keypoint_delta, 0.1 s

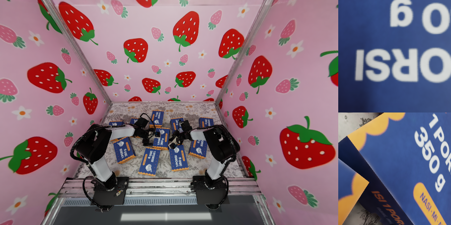R 10 765 354, -75 65 7, -51 -65 56, 0. L -124 776 361, 54 84 6, -7 11 -99, 89. Camera 800, 0 77 64, 100 0 0

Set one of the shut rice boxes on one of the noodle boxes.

R485449502485483496486481493 L520447498512492495520484502
